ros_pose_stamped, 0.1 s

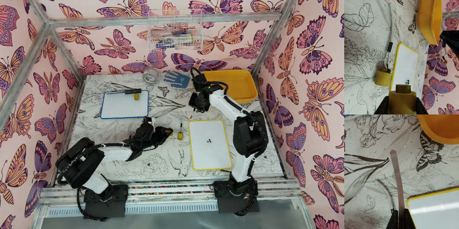R 405 -146 123, 35 14 -93, -32 -91 -25, 7. L 266 -2 96, 49 -74 -46, 15 -45 88, 31. Camera -150 -9 974, 51 -1 -86, -4 -100 -1
right_pose: {position: {x: 0.4047, y: -0.1464, z: 0.1234}, orientation: {x: -0.964, y: 0.184, z: -0.161, w: 0.101}}
right_gripper: {position: 0.0074}
left_pose: {position: {x: 0.2661, y: -0.0024, z: 0.0958}, orientation: {x: 0.832, y: 0.197, z: 0.182, w: 0.485}}
left_gripper: {position: 0.0306}

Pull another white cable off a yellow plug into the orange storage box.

right_pose: {position: {x: 0.4291, y: -0.1864, z: 0.1268}, orientation: {x: -0.967, y: 0.187, z: -0.164, w: 0.060}}
right_gripper: {position: 0.0000}
left_pose: {position: {x: 0.2945, y: 0.0265, z: 0.0887}, orientation: {x: 0.871, y: 0.162, z: 0.199, w: 0.420}}
left_gripper: {position: 0.0000}
